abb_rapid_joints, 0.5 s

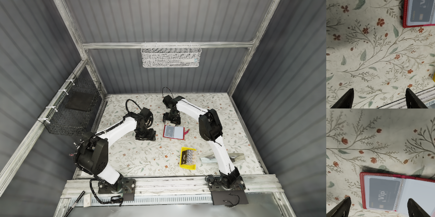R joints 34 135 117 -66 -6 42, 386 -13 57, 1 15 -99, -13 -98 -15, 75. L joints -30 90 64 -56 11 -18, 244 132 103, 1 -24 -97, -21 -95 23, 72. Camera -148 42 876, 64 -1 -77, -2 -100 -1
T_ROB_R: MoveAbsJ [34.4,135.2,117.3,-66.0,-6.3,42.4], vmax, fine, tool0;
T_ROB_R: g_MoveTo 74.7;
T_ROB_L: MoveAbsJ [-29.6,89.8,63.5,-55.6,11.1,-18.4], vmax, fine, tool0;
T_ROB_L: g_MoveTo 71.8;

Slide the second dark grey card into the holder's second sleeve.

T_ROB_R: MoveAbsJ [35.7,139.1,121.3,-69.5,-2.6,46.4], vmax, fine, tool0;
T_ROB_R: g_MoveTo 75.2;
T_ROB_L: MoveAbsJ [-29.5,90.3,63.5,-55.7,11.0,-18.4], vmax, fine, tool0;
T_ROB_L: g_MoveTo 72.2;
